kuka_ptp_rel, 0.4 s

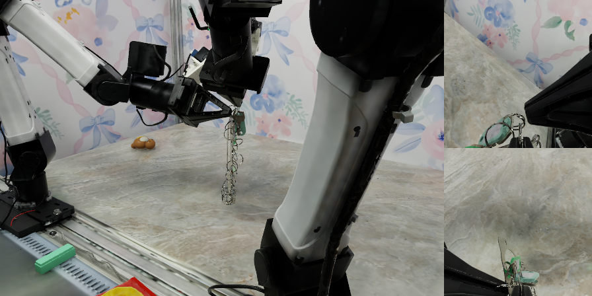R joints 57 70 67 -46 19 33, 229 -58 239, 61 33 -72, 33 -93 -15, 0. L joints -44 77 33 35 33 -28, 226 -27 216, 24 -96 -13, -79 -27 55, 2. Camera -304 -423 361, 76 57 -31, 60 -80 -1

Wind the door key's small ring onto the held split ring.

R: PTP_REL {A1 -0.29, A2 0.65, A3 1.78, A4 -1.97, A5 -0.80, A6 0.18}
R: GRIP(11.0)
L: PTP_REL {A1 -0.10, A2 -0.85, A3 2.01, A4 -5.26, A5 -0.16, A6 17.34}
L: GRIP(0.0)
